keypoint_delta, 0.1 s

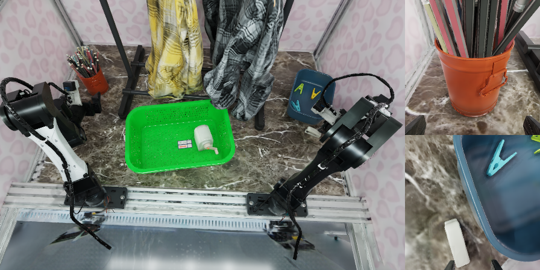R 478 793 462, -16 89 43, 66 -23 72, 35. L -447 785 597, 4 23 97, 100 -1 -4, 93. Camera 857, 2 88 47, 100 -2 0

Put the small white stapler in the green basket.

R497521503491500493500502498 L500500500504500500495500500
